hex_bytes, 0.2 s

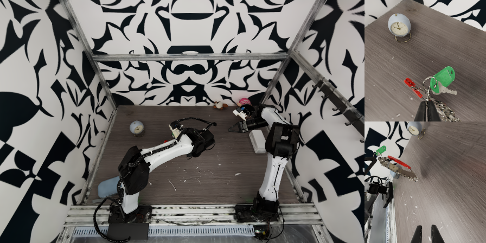R 288 734 527, -92 39 -2, 31 76 57, 12. L -32 680 425, -47 60 65, 81 0 59, 1. Camera 885, 0 78 62, 100 -1 0

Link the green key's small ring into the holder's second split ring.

800800800800800800E0281E803829800800800FFF
